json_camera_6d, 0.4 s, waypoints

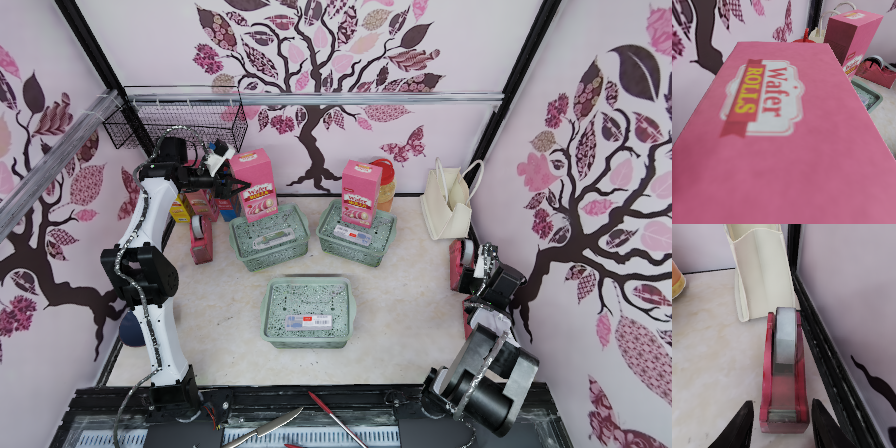R 403 136 880, 18 -34 92, 98 15 -13, 42. L -275 -132 872, 80 -9 60, 49 67 -55, 61. Camera 891, 0 -64 -77
{"right": {"position": [0.403, 0.136, 0.880], "rotation": [0.092, -0.930, -0.356, 0.980, 0.148, -0.134], "gripper": 0.042}, "left": {"position": [-0.275, -0.132, 0.872], "rotation": [0.353, -0.732, -0.582, 0.489, 0.675, -0.553], "gripper": 0.061}}

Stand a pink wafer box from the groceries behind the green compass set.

{"right": {"position": [0.403, 0.136, 0.880], "rotation": [0.093, -0.930, -0.355, 0.980, 0.149, -0.133], "gripper": 0.042}, "left": {"position": [-0.270, -0.134, 0.858], "rotation": [0.343, -0.721, -0.603, 0.441, 0.690, -0.574], "gripper": 0.020}}
